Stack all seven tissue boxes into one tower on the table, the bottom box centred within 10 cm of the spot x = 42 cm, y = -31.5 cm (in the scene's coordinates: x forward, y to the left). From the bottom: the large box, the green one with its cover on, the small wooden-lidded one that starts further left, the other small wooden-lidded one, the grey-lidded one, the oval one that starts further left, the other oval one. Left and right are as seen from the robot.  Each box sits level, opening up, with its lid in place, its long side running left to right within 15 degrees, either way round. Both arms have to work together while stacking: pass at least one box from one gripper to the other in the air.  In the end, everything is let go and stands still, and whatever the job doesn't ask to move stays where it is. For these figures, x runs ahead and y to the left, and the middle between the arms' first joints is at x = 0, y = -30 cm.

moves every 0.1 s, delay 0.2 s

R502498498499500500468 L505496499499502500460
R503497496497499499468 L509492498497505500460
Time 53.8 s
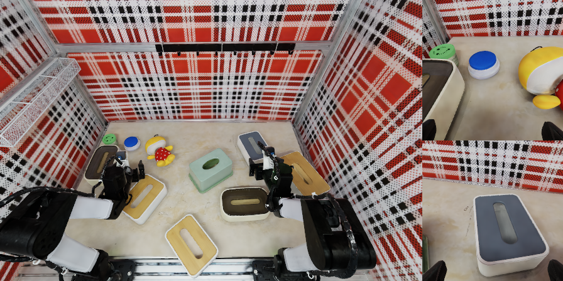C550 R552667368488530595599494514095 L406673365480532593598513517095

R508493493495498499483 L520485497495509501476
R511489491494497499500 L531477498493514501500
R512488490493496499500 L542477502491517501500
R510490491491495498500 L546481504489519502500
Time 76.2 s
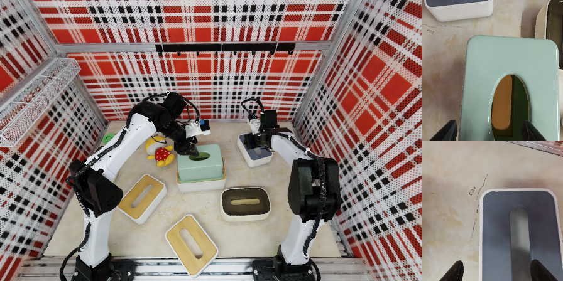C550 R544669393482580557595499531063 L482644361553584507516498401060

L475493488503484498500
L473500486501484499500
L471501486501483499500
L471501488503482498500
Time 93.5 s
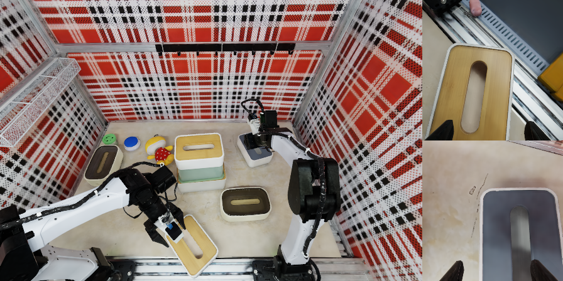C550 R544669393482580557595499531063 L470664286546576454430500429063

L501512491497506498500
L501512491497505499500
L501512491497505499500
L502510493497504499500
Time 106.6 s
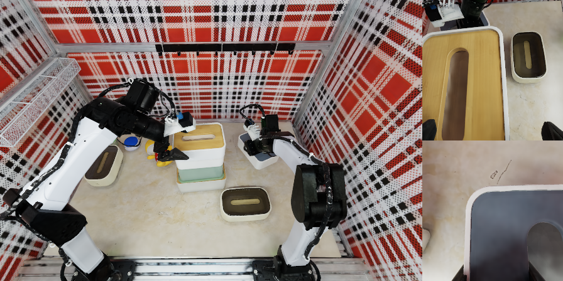C550 R541669383472582550588501547047 L479614345571569515504517402094

R498472467503490501490 L496492498516505494500
R497472467504490501490 L497488498518505494500
R497475464503489501490 L498490496519505494500
R497476454502488501490 L496496492519506494500
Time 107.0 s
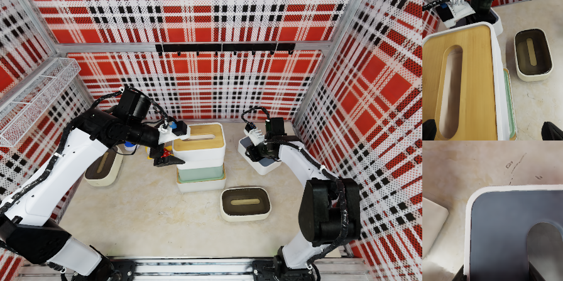C550 R540664373469582548584501554047 L476616342573566519501527404094

R497478464502491501490 L498493495516504495500
R496478464503490501490 L499491496517505494500
R495480461502489501490 L499492495518505494500
R494480452501488501490 L498497491519506495500
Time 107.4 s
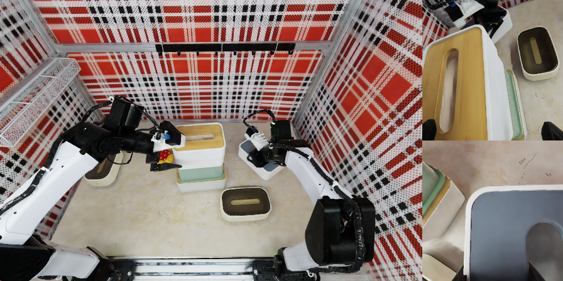C550 R540658363465581546580500560047 L475616339576560525498540408094

R496482462501490501490 L499494494516504495500
R494480462501490502490 L500491494517505494500
R493482460500489502490 L501492493518505494500
R492481452500488502490 L500496490519506495500
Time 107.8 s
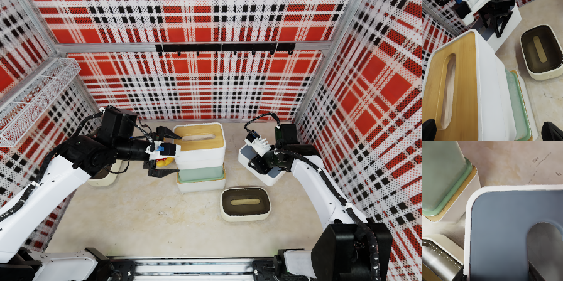C550 R539653353461581544574499567047 L473617336579554529496552415094

R493484461501490502490 L501494493516505496500
R492484459500490502490 L502492493517505495500
R490485458499489502490 L502494492518506495500
R488483451499487502490 L501498487519506495500
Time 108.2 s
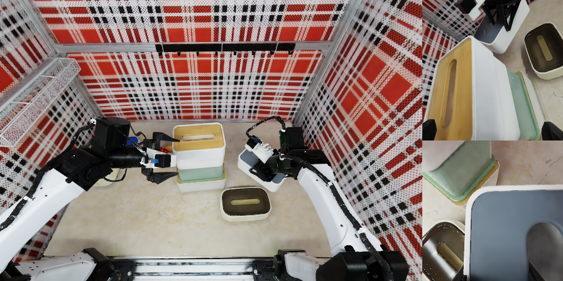C550 R538648343458581541568498573047 L472617333581548533494563423094

R489485461500490502490 L502495490516505496500
R486483460500489502490 L503493491517505495500
R483482459500487502490 L503494491518505495500
R481479454500486502490 L503499488519506495500
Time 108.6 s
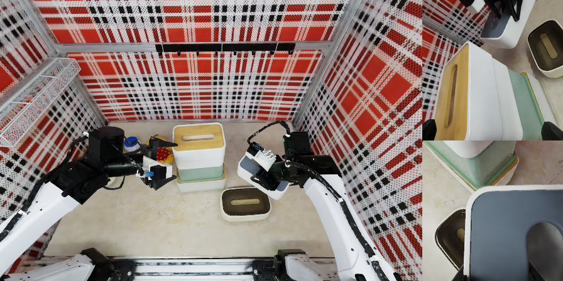C550 R536644332455581537562499578047 L471617330584540537493575434094

R485479464501489503490 L504497490515505496500
R483476464502489503490 L505494490517506495500
R480476464501488503490 L505495490518506495500
R475475458501487503490 L504499487520506495500
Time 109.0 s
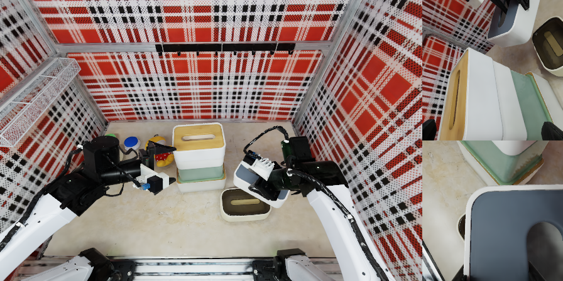C550 R532641323452582531554500584047 L470619328586534538493582443094

R483479467501491503490 L504496490516505496500
R481479470500492502490 L505494490517505495500
R478479472499492502490 L505495491518505495500
R470476469499489502490 L505500488519505495500
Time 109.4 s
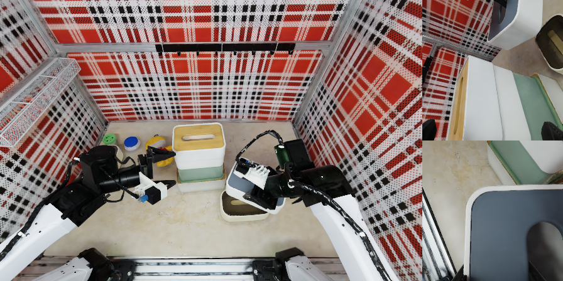C550 R526635314448581526543499590047 L470620325588527539493589455094

R481482478500494501490 L504497490515504496500
R480483484499496501490 L506494491517504495500
R476483489499496500490 L507493491519504495500
R467478489500492500490 L508498490520504495500
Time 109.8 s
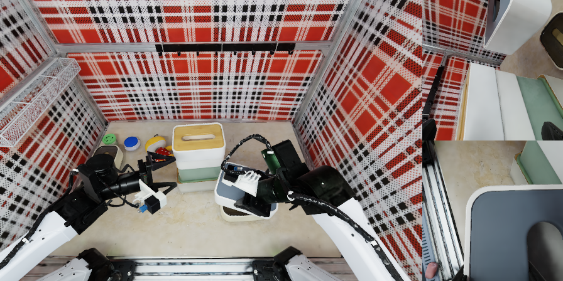C550 R517629306444581518531500595047 L471621322590520539493594468094

R477481493501495501490 L506496493516503496500
R478481499501496501490 L508493494517502495500
R475481502501496501490 L510492494520502494500
R469479503502494502490 L511495494520502494500
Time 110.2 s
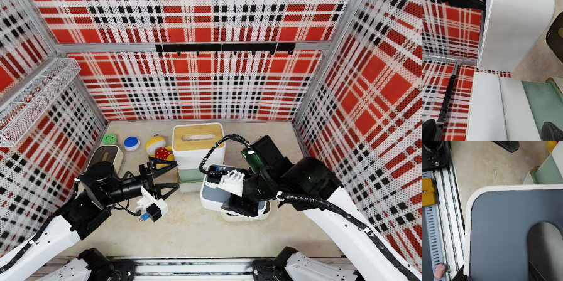C550 R507624303443581512521501598047 L473622320592511537495598483094

R479485501502496502490 L518496496515500495500
R493490500 L524493497510499496500
R501491500503501502490 L519493498507498497500
R502490499503501503490 L516493501505496497500
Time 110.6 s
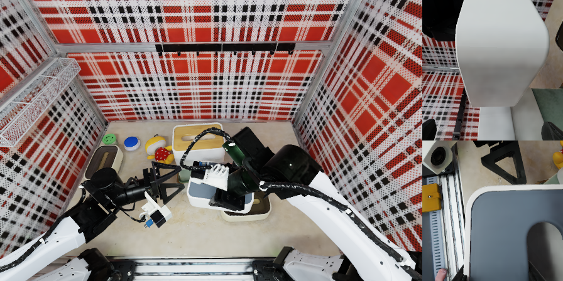C550 R498622304443582507515502599047 L478622317594505533497600495094

R501490499503500503490 L514490503504496496500
R501491498502500503490 L517490502504496496500
R501493499 L514488502503497496500
R501495499 L511485503504496496500
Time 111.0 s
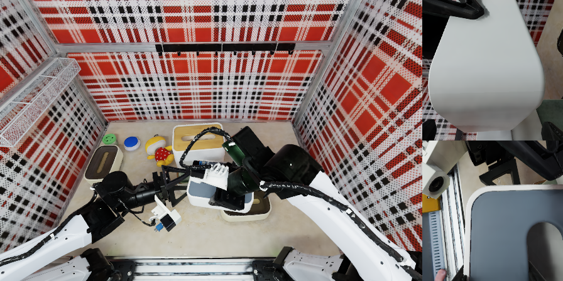C550 R498621304443582508516501599047 L484624316595505532496600497094

R500497499 L508483503504496495500
L509485502504497495500
L509487502503497496500
L510487502503497496500
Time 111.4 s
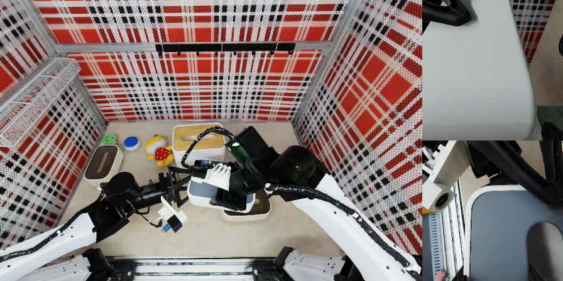C550 R499619304442581510516500599047 L488624315594504533496600498094

L509486501503497496500
L506486502503497496500
L503487503503497496500
L502487503503498496500
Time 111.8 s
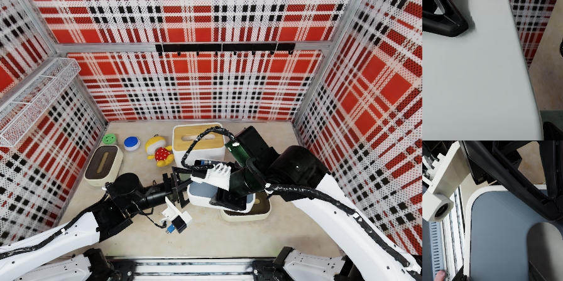C550 R499619304442581510516500599047 L490624315594505533496600498094

L502488502503498496500
L502488502503498496500
L502487501503498496500
L501489501503499496500
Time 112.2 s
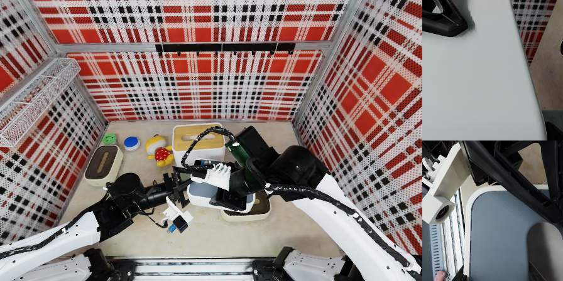C550 R499619304442581510516500599047 L490624316594505534496600498094

L501492501502499497500
L500496501
hold
hold
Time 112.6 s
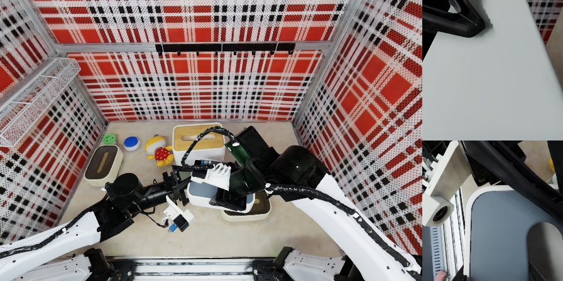C550 R499619304441580509516500599047 L491621316593500536500600501094

hold
hold
L500501499499501500460
R500501500 L500501500499500500460
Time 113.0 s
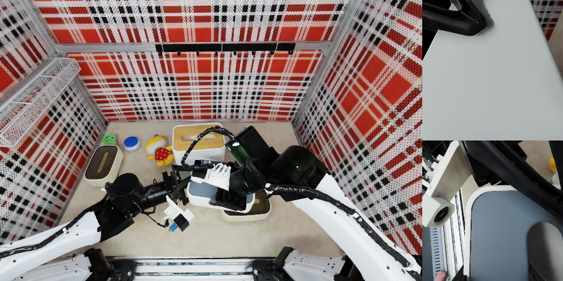C550 R499619304441580509516500599047 L491621316593500536500600501094

L500501500499500500479
L500500500500500500495
L500500499500501500495
L500500499500501500495
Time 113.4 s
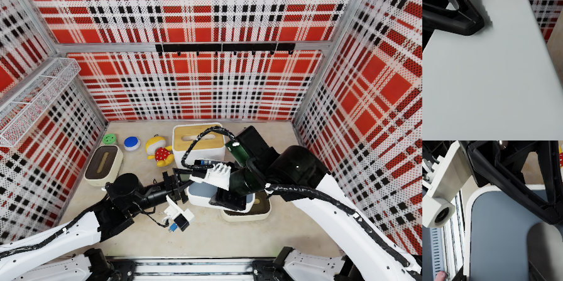C550 R499619304441580509516500599047 L491621316593500536499600501060

R501501500500500499518 L500500500500500500505
R501501500500500499518
R501501500500500499517
R502503499 L500498500
R502504498 L499495500
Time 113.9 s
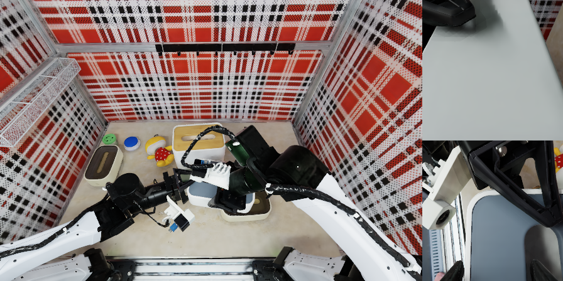C550 R498618304440580510516499599063 L491622316593502536498600500060

R502504499 L499495499
R502504499 L499495499
R506497498 L499495499
R510490497 L499495499
R515480496 L500495499
R518475495 L500496499
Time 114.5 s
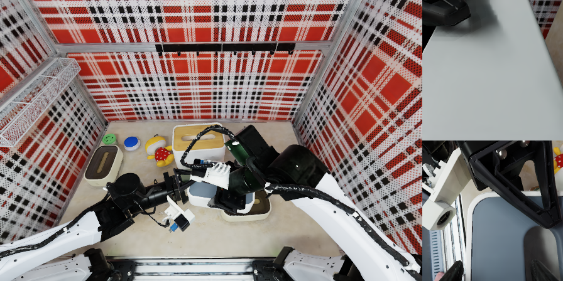C550 R498618304441580510516499599064 L491622316593502536498600499060

R517481494 L500496499
R514489493497499498500 L499497499
R516498495499499498500 L487506496
R518500499502499500500 L475514492501501501500
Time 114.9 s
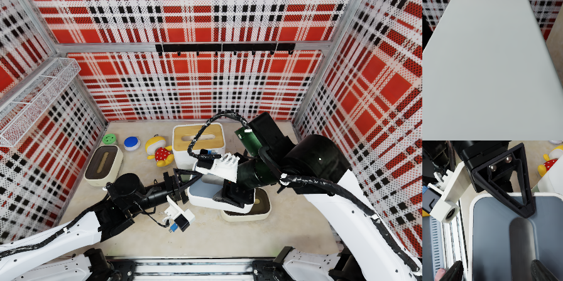C550 R502609305440579513517497598064 L491622316593501536499600500060

R518499500505499501500 L470519491
R518498499507498502505 L464521495500501503500
R517499499508498502505 L463522497500501504500
R517501503508498503500 L459526497499501506500
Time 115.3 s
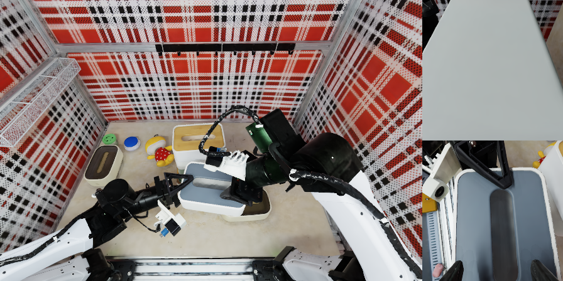C550 R507608306440578516519494598065 L484622314593498536501600502060

R510502503506498502500 L473524496497503506500
R510504506507498503519 L474522496496504506500
R512506509509498504519 L471520498495505507500
R514507509509499503510 L470520500494503507500
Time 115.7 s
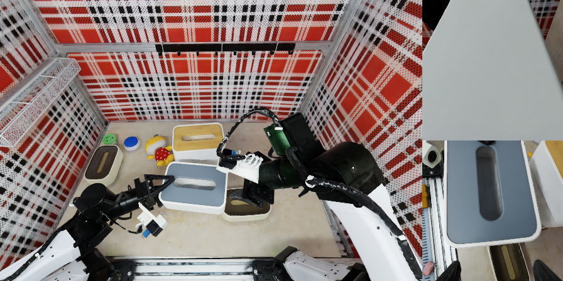C550 R513608307439576522519487597077 L471623314592495538502600507060

R514504509511498504509 L470511498494504506500
R513503510513496504509 L472505495493506505500
R512504510511497504505 L475503496492506504500
R510504509511496504500 L478489497494506502500
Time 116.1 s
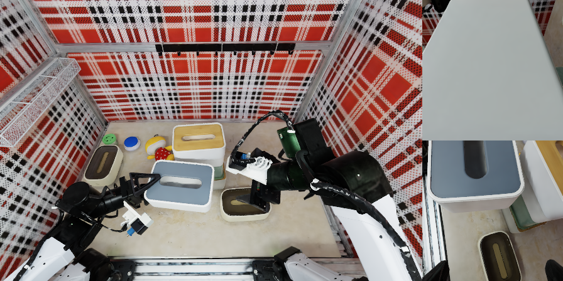C550 R519610310438572530523480595095 L459622315592497539500600508060

R509503508511496504500 L481480497494507500500
R511504508511497504500 L479474500493506499500
R511503508511497504500 L482471507492504499500
R510503508511496504500 L488473514490503498500
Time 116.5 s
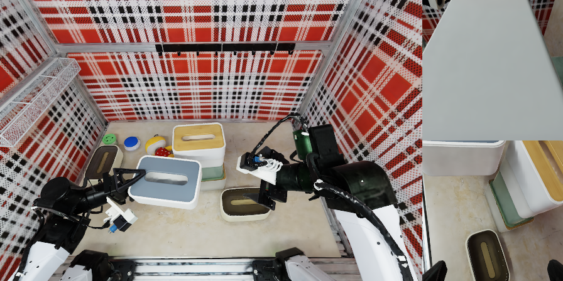C550 R523612313437568536524473593095 L452615316592496539500599512060

R510503508511496504500 L491474520489501497500
R505502504508496503500 L493487517489500497500
R505502503509496503500 L498492525490497498500
R507502504509496503500 L504495534491496498500
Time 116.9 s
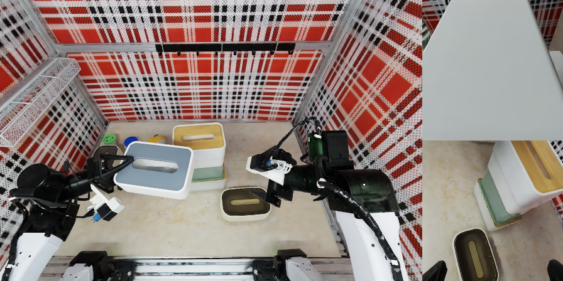C550 R528613316436563543526466590095 L448603319593494537501599512060

R511504506510498503500 L508492544492494498500
R506502504507497503500 L505497537492493498500
R505503503508496503500 L506504540492490499500
R507502504509496503500 L508506541493489499500
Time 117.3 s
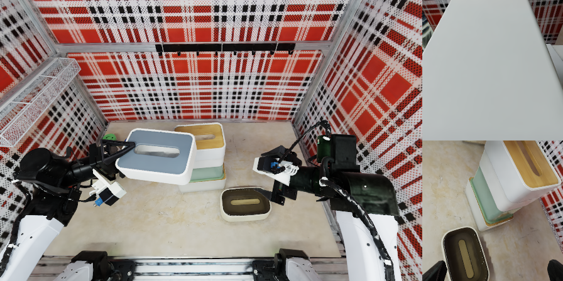C550 R532614319435559548528459587095 L450599329592494538503600508060

R511505506509498504500 L514505547494490500500
R506503504508497503500 L508508541495490500500
R505503503508497503500 L507513541495489501500
R507503504510497504500 L510514541496488501500
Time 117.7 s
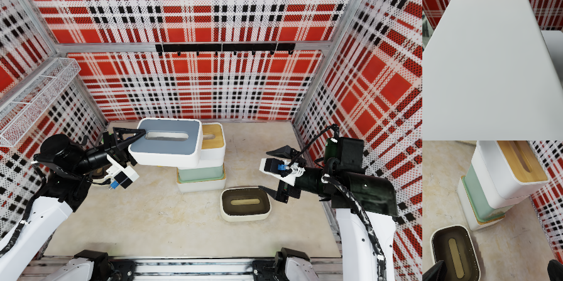C550 R536615321434554552529454584095 L454599337590494542504600506060

R511504505510498504500 L514514543497489502500
R513506507511498504500 L513520543496488502500
R512505508512497504500 L509522538497487503500
R510505507511497504500 L506518530498489503500
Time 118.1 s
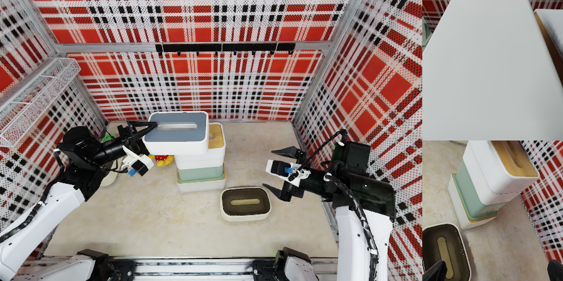C550 R540616323434549557530448580095 L459603348587496549503600503060

R510504507511497504500 L502515520499492502500
R510503507511497504500 L499512513499494501500
R510504506510498505500 L498511509500496501500
R505503504508498504500 L499513507499498502500
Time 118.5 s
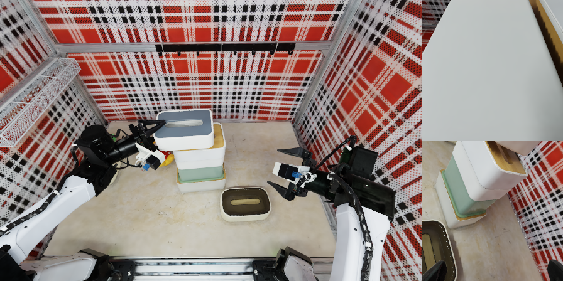C550 R545618326434542562531440573095 L462608355583498556502600501060

R503502503507498504500 L500517506497499502500
R503501502507498503500 L500520506496499502500
R504502502506499504500 L500521506495499502500
R505503502505499504500 L500522506495499502500
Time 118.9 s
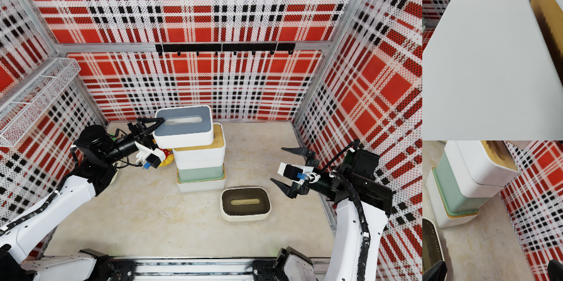C550 R548619329433536565532436569095 L461606355582495557502600505060

R505504502505499504500 L500522506495499502500
R505504502505499504500 L500522506495499502500
R502504501503499504500 L499521505495499502500
R500502499502499504500 L500520505495499502500
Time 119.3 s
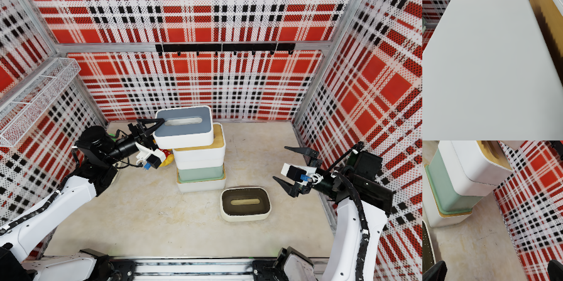C550 R550619330433532567533432565095 L461607355582495557503600505060

R499501498501499503500 L500519505495499502500
R498502498500499503500 L499518505495499502500
R498503498499499503500 L500518505494499502500
R498503497499499504500 L500517505495499502500
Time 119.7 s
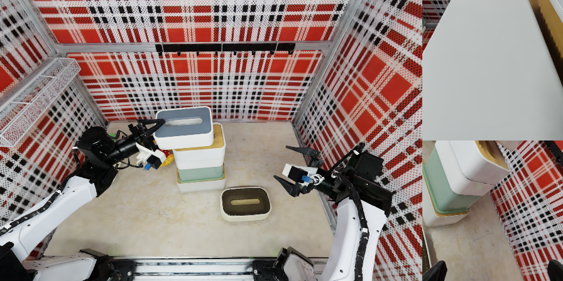C550 R551619331433530568533430563095 L461608355582495557503600505060

R498503497499499503500 L499513504496499502500
R499503498499499503500 L499509502497499502500
R498501498 L499505501
R499501499
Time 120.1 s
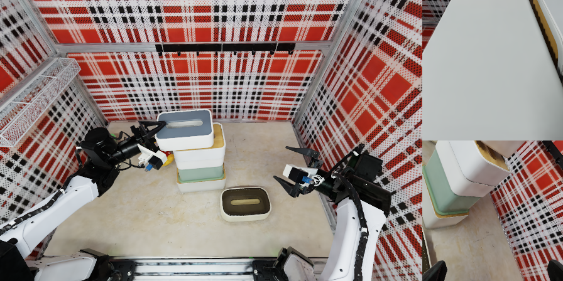C550 R551620330432528567534430563095 L461611356582498558501600502060

hold
hold
hold
hold
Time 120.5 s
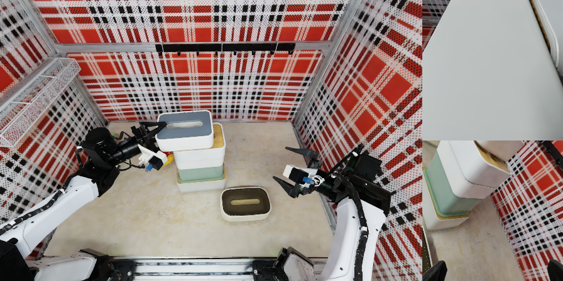C550 R551620330431528567535431564095 L461612356582499558501600501060

L500500500499500500518
L500500500499500500518
L493500499499500500512
L486500498
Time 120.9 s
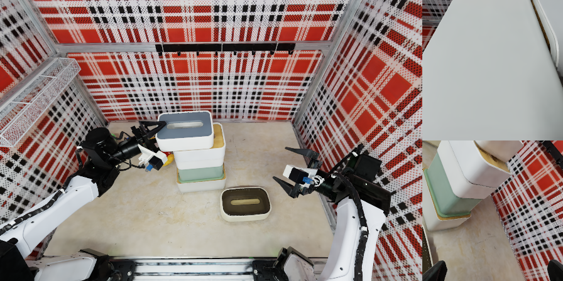C550 R551620330431528567535432564095 L461612356582499558501600501071

L474500497
L464500495
L465502492
L471503489498504501500
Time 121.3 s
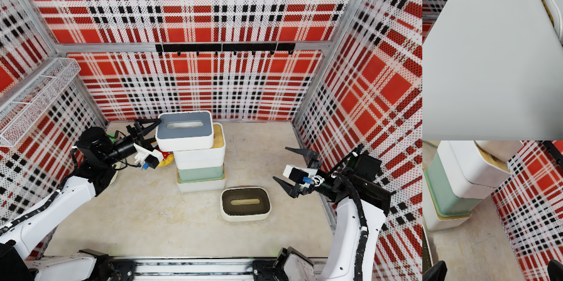C550 R551620330431528567535432564095 L456611357580499560501600502077

L485494488497505501500
L494486488497505500500
L504479489498505500500
L508473492499504500500
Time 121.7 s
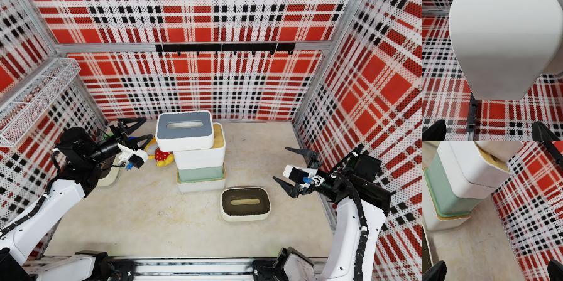C550 R551620330431528567535432564095 L446609356579499561500600502077

L515481495499503500500
L520491497
L525501499
L523503503
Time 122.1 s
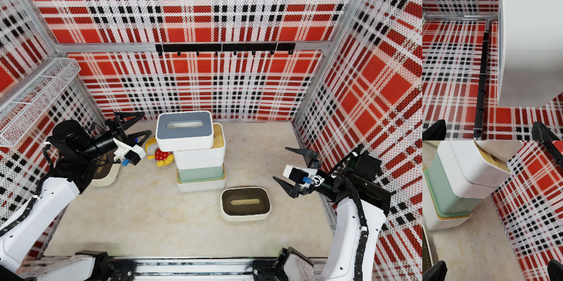C550 R551620330431528567535432564095 L448602354581498558500600502077

L515502505
L513501507
L513500506
L515499505
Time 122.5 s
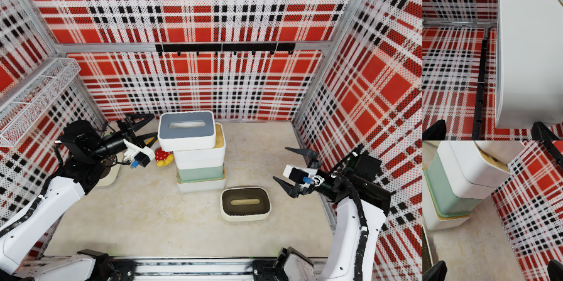C550 R551620330431528567535432564095 L455603354582499557500600501077

L511499504
L509499505
L509499504
L511499504500500499500
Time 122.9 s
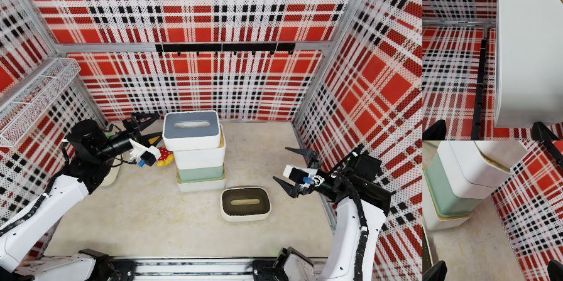C550 R551620330431528567535432564095 L459603354582500558500600501077

L512499503
L512498503
L510497503
L507495503
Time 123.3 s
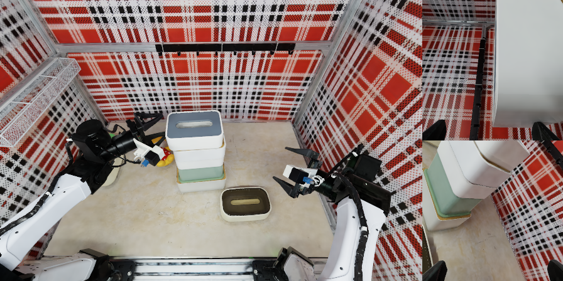C550 R551620330431528567535432564095 L461604355581500558500600500077

L505495502
L504495502
L504495501
L504495501
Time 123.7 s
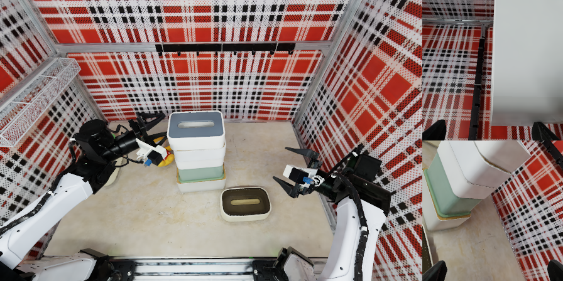C550 R551620330431528567535432564095 L462604355581501559499600500077

L503495500
L502496500
L501496500
L501497500
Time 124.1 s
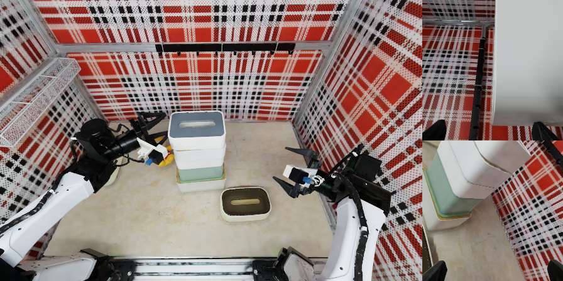C550 R551620330431528567535432564095 L463603356581500559500600500077

hold
hold
hold
hold
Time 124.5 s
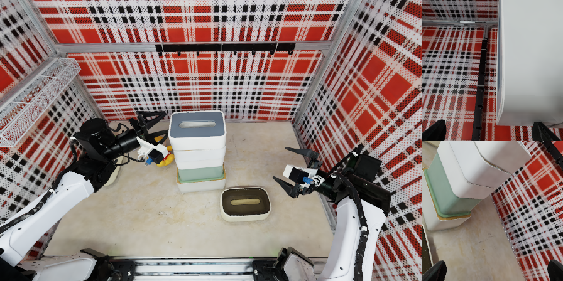C550 R551620330431528567535432564095 L463602356581499559500600502077

L492501499
L484502498
L472502497
L462502495
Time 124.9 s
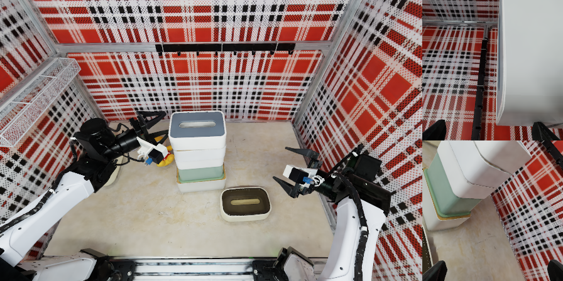C550 R551620330431528567535432564095 L463602356581499558501600501077

L462506493494496497500
L468512491488493494500
L472519493483490491486
L470524498480486490486
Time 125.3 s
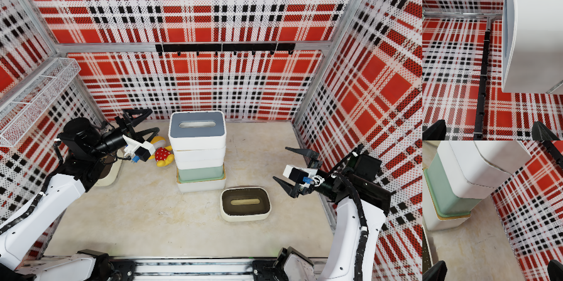C550 R551620330431528567535432564095 L453601356579497562503600501077

L467531503478484489492
L466535507477482488500
L465539508477481488500
L465539509477481488500
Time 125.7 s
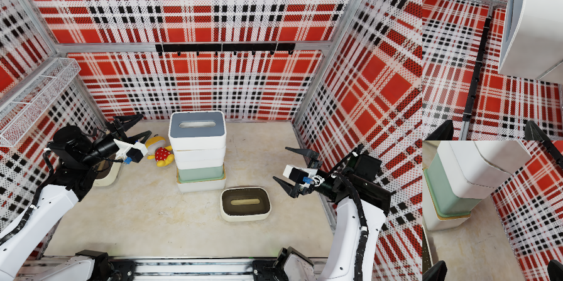C550 R551620330431528567535432564095 L446603355572499569513598488064

L464539509478480487500
L464539508478480487500
L464541508478480487500
L464540507479481487500
